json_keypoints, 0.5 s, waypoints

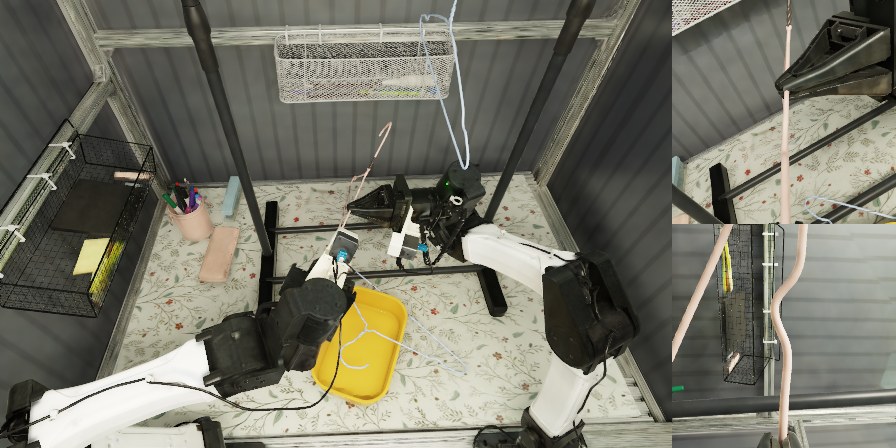R 340 17 341, -13 99 10, 3 -10 99, 4. L 234 63 342, 94 -25 -24, -32 -88 -35, 4. Camera -133 51 871, 64 0 -77, -3 -100 -3
{"right": {"points": [356.1, -101.7, 329.2, 339.8, 17.8, 329.6, 340.4, 15.4, 353.1]}, "left": {"points": [121.4, 92.7, 371.1, 230.3, 52.8, 337.9, 237.9, 73.7, 346.2]}}

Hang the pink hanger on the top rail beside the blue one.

{"right": {"points": [356.0, -101.5, 329.3, 339.2, 20.1, 308.5, 340.9, 13.5, 374.6]}, "left": {"points": [121.2, 92.2, 370.9, 230.1, 52.8, 337.9, 236.8, 70.3, 344.9]}}
